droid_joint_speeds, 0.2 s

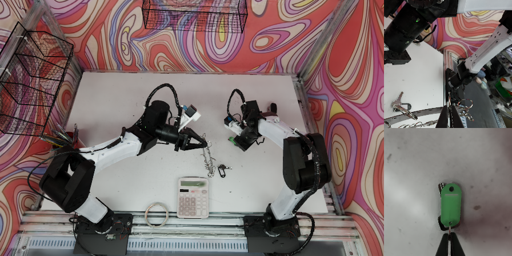R joints 13 102 61 -40 -5 -33, 326 -218 28, 13 12 -98, 71 -70 1, 2. L joints -35 91 54 12 64 -19, 227 -46 218, -21 -96 -18, -74 4 67, 1. Camera -123 -5 932, 50 0 -87, 1 -100 1

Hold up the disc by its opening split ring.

[0.00, 0.00, 0.01, 0.00, 0.01, -0.02, 1.00, 0.00, 0.00, 0.00, 0.00, 0.00, 0.00, 1.00]
